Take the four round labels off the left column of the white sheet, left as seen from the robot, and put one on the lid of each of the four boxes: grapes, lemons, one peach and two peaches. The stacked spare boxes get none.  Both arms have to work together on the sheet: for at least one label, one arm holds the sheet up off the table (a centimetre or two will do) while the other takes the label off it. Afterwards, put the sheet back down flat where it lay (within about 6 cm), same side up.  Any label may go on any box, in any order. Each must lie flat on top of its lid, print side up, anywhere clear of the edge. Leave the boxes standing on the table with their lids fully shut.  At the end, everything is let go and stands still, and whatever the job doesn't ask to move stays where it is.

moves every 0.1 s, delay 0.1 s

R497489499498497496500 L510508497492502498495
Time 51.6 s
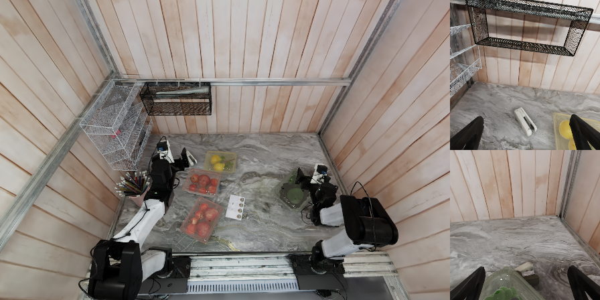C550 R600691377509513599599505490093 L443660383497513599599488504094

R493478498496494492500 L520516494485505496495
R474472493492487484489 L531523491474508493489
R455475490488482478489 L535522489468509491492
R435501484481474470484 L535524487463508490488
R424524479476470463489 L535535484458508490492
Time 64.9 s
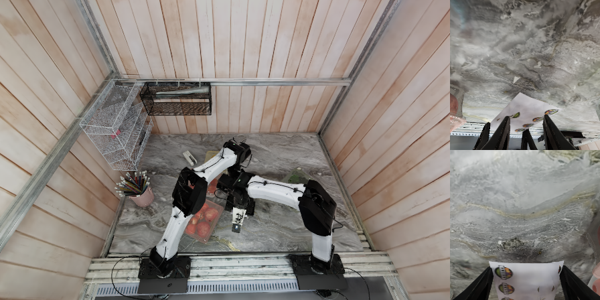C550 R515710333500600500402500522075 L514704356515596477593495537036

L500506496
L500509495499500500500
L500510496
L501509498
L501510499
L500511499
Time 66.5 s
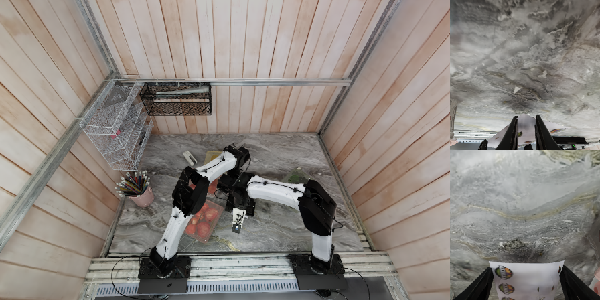C550 R515710332500600499403500522075 L514711355515596475593495537018

L500471503
L501473504
L499484500
L496496495498501502500
L496499495498501502500
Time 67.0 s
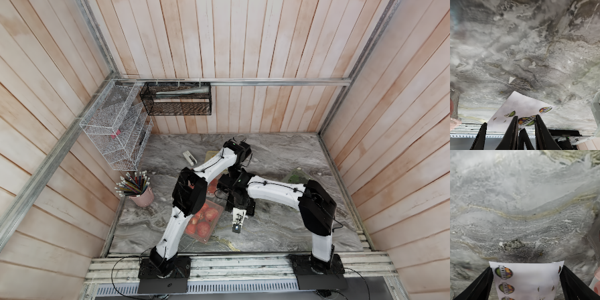C550 R515710332500600499403500522075 L515704357517596477592493537018

L497500497
L497500497
L497500498
L498500499
hold
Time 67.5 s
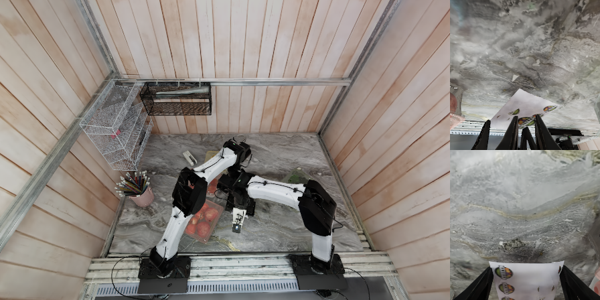C550 R515710333500600500403500522075 L515704356516596476593494537018

hold
hold
hold
L495500510501496500500
L489499520501492500500
L486495528502486500500
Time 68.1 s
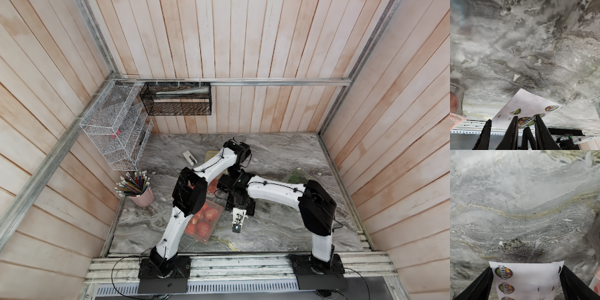C550 R515710333500600500403500522075 L514704356515596475592495538018

L484492532503482500500
L482490538503474500500
L481490543504468500500
R500504504 L479492548504462500500
R501508509 L478494551504460500500
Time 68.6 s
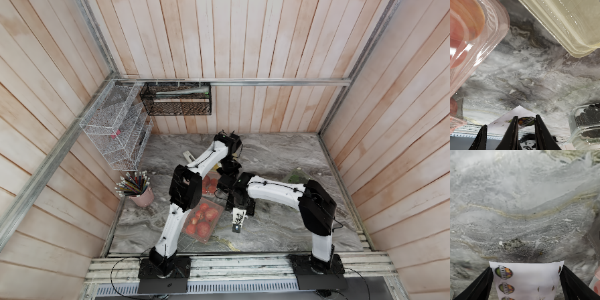C550 R515710333500600500403500522075 L507701369521596483580493560018

R502517515500502500500 L479495553504458499500
R504526519 L481495555505458498500
R504533516 L479496556505458496500
R504537511498500498500 L478496558505458496500
R504534504498499497500 L480499553504465496500
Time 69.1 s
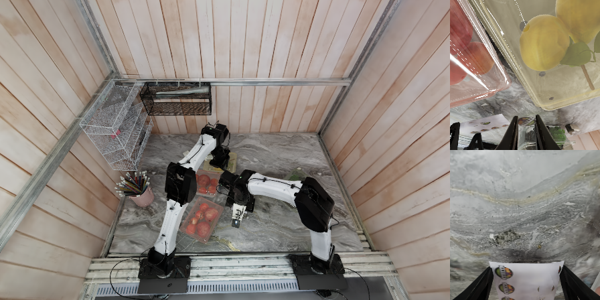C550 R515716340498600502403497526075 L497700390528596500538489592018

R503530500498499498500 L483502548504472496500
R503525498498499498500 L489507533502482497500
R504523497498499498500 L493510522501489498500
R505519497498499497514 L497506514502494499500
R506517496498499497509 L498501510502496499500
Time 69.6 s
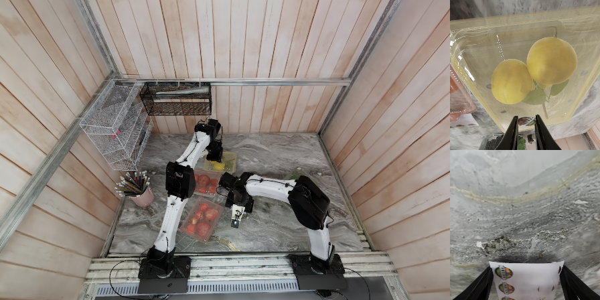C550 R514721341497600502404496526079 L493704401529596506517488598018

R507508495497499496500 L499497509503497499500
R507501495497499496500 L499496509503497499500
R505493495495500496492 L499497508503497499500
R502486496493501497492 L498497508503497499500
R498487496487503497480 L498498507502497499500
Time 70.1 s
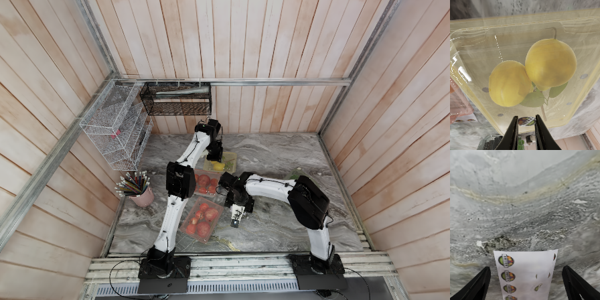C550 R514719341497600502404497526079 L493704402529595508516487598018

R497493493481505497484 L498498504
R496503489476506495476 L498499502
R497509484473507495484 L500499501
R500516482477505495490
R502521481482504495500
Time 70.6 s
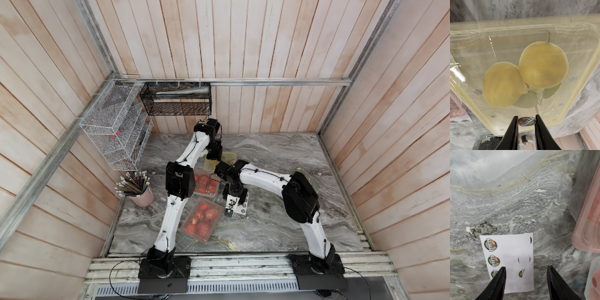C550 R508714345495599489405499531046 L492703403530595510514486598018

R505518482487502495500
R504514485491502496500
R503509488493502497500
R503507489494502498500
R503507490494502498500
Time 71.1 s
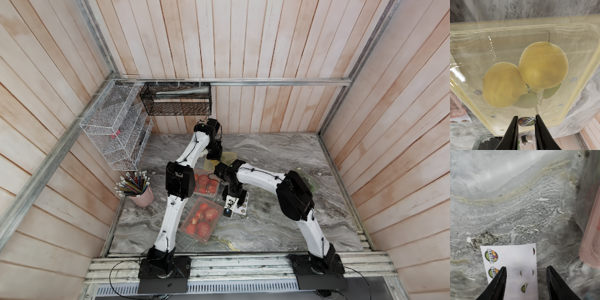C550 R508717343497598481406503533045 L492704403530595510514486598018

R504507490494501498500
R504507491494501498500
R504507492495501497500
R504507494496500498500
R503504496
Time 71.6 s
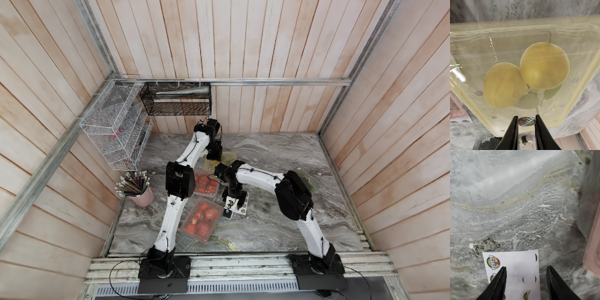C550 R509718341498597477406506534045 L492704403529595509514486598018

R502501499
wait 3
R498502502501500499500 L500501500
R495505503 L500503500
R494508504501501499500 L500502500501501500515
R494510506 L501500502502501500515
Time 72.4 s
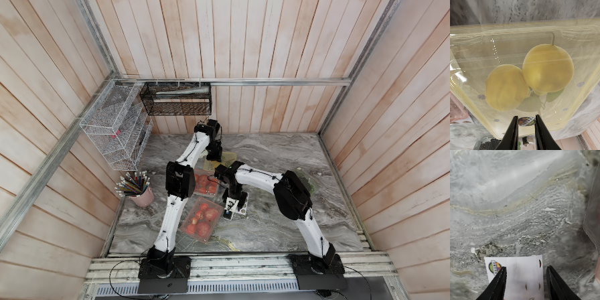C550 R509720340499597474406508534045 L492705403529595509514487598022

R494509506503502500500 L500500501501500500510
R494508507503502501500
R494510507504502502500
R495513506503501501500
R496512505
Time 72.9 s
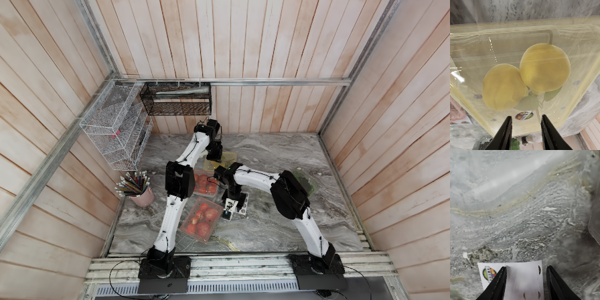C550 R509723341499597474407509535045 L492704403530595510514486598032

R496510505
R496510505503501501466
R496510505503501501466
R498510504502500500482
R500510503502500499494
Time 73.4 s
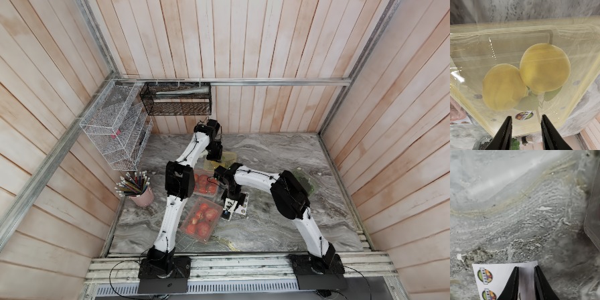C550 R508723341497597475407507536018 L492704403530595510513486598032

R500498503502500499494
R500487503502500499494
R504464504502506499504 L501489496501505501500
R509441505502512499500 L503478493501509502500
R524426510503519500500 L508475479503519505500
R539416513504525502500 L515479469505528506500
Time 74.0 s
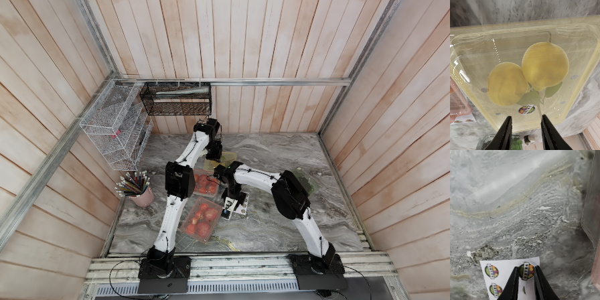C550 R509719341499597474409510540018 L492700403529595511517484597032

R559424517504529503500 L519498455503535509500
R571442516503532502500 L522498458506539507500
R576464513501532502500 L520495468510540504506
R574475514502532502500 L518495475512541503506
R571478517504531504500 L518498478512541502505
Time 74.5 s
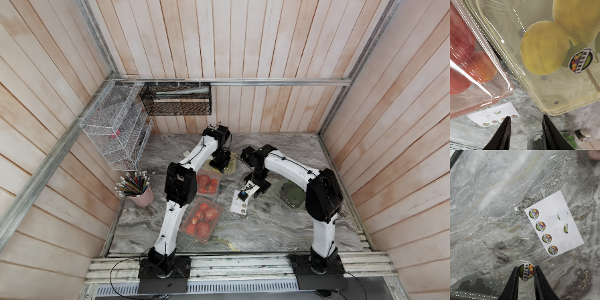C550 R535700348490597478432509572018 L499702383520598499558489581036

R567477521507530505500 L518500479511541502500
R566476523508529505500 L519502478510541502500
R566478523508527505500 L520502477510542502500
R561482521508523505500 L520503476510542502500
R557486518507519504500 L520503477509542501500
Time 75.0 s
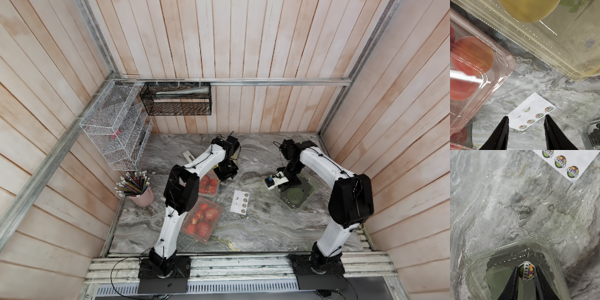C550 R566697355482597486468508595018 L504706370513599495590491543039

R542491514507512504500 L520507477509542501505
R530494512507507503500 L520511478508542501505
R515498509507502503500 L518517480507539500505
R506501507507499503500 L518521485507537499500
R501499506506498503500 L514520495506526498500
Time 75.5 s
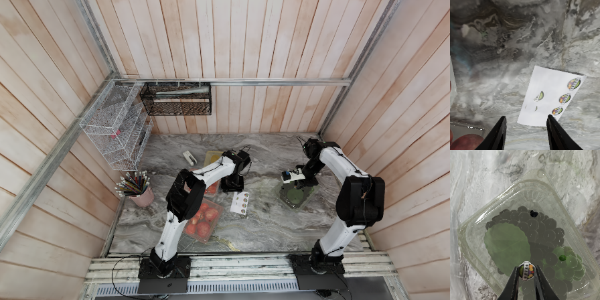C550 R583699358479597490487507599018 L509714356504600494600495494044

R499495507506498502500 L513517503506517496500
R498494507506498502500 L512507509506509495500
R498494507506498501500 L509504510505505496500
R499494507506498501500 L508500509504503497500
R499494507506498501500 L507498507503502497500
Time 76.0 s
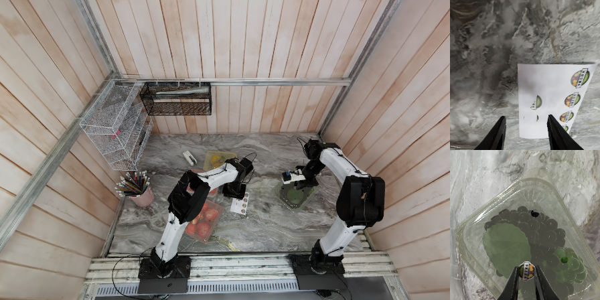C550 R583700358478597491486506599018 L511720354504600496597495476045

R499494507506498501500 L507498506502502497500
R499494505505499501500 L506499505501502497500
R499494503503499501500 L506499504
R500494500 L505499503
R500495498 L505498503
